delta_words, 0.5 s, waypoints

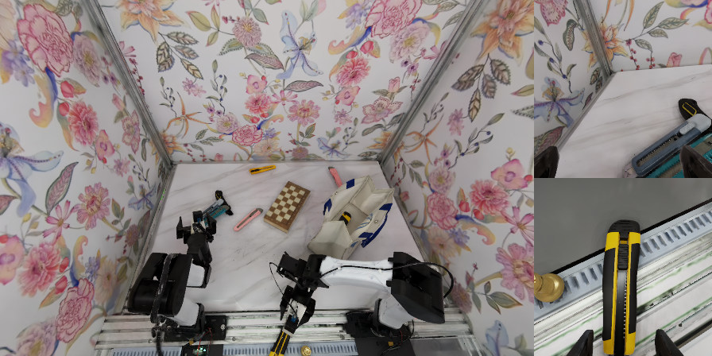R 80 847 102, -33 74 -58, -89 -4 46, 50. L -278 778 435, -37 10 92, 91 24 34, 96. Camera 899, 1 77 63, 100 -1 0

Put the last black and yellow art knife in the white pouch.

R down 30 near 7 tipnear 1 cw 1 tipright 2 open 1 L right 0
